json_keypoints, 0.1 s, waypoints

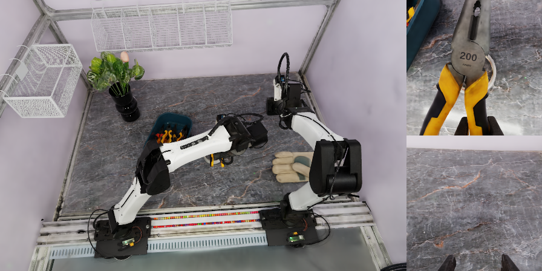R 434 -313 152, 77 -2 -63, 0 -100 3, 40. L 237 -74 138, 45 15 -88, 15 -98 -9, 14. Camera -178 8 898, 53 -2 -85, -6 -100 -1
{"right": {"points": [341.1, -310.9, 227.5, 433.8, -283.0, 150.5, 434.1, -342.9, 152.5]}, "left": {"points": [183.2, -92.0, 244.3, 239.3, -91.0, 136.9, 234.1, -57.2, 139.9]}}

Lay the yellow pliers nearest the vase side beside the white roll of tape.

{"right": {"points": [356.9, -311.9, 237.5, 417.8, -281.8, 134.1, 417.8, -341.7, 134.0]}, "left": {"points": [157.1, -135.3, 218.7, 191.2, -139.6, 103.3, 186.6, -120.1, 102.9]}}
